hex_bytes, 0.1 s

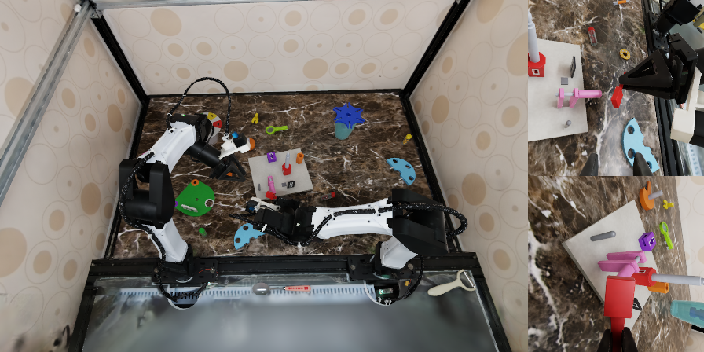R 34 819 348, -13 62 78, 27 -73 63, 9. L -85 749 403, 77 58 -26, 1 -42 -91, 27. Camera 923, -2 88 47, 100 2 0

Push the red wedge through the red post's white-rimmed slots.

82681380B7E0836797F8180080080080D8057F2B7F
